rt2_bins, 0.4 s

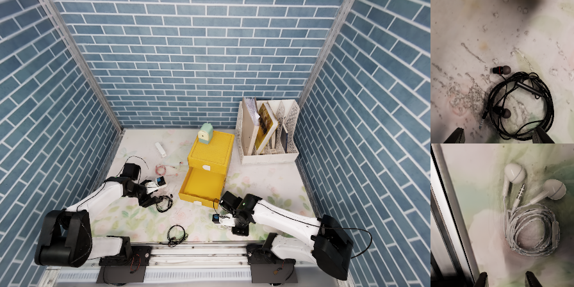R 95 -168 58, -2 5 -100, 99 -13 -3, 32. L 242 214 62, 19 -46 -87, -92 -38 0, 57. Camera -117 -51 891, 64 -2 -77, -1 -100 2

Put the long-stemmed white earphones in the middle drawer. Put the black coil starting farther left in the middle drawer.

0 128 129 127 128 129 129 163 128 128 128 128 128 128 91
